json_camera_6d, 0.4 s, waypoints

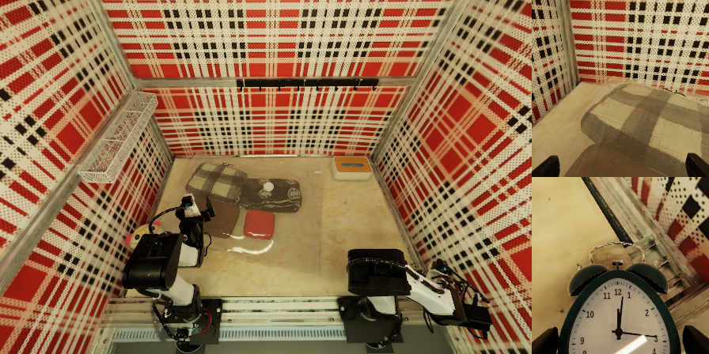R 537 383 761, 32 6 94, 87 38 -32, 91. L -286 99 885, -19 -72 67, 98 -19 8, 92. Camera 892, 0 -63 -77
{"right": {"position": [0.537, 0.383, 0.761], "rotation": [0.384, -0.921, -0.069, 0.866, 0.385, -0.320], "gripper": 0.091}, "left": {"position": [-0.286, 0.099, 0.885], "rotation": [-0.073, -0.670, -0.739, 0.978, -0.193, 0.078], "gripper": 0.092}}

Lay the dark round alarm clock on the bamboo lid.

{"right": {"position": [0.535, 0.393, 0.775], "rotation": [0.381, -0.922, -0.068, 0.865, 0.381, -0.326], "gripper": 0.092}, "left": {"position": [-0.286, 0.099, 0.884], "rotation": [-0.073, -0.669, -0.739, 0.978, -0.193, 0.078], "gripper": 0.092}}
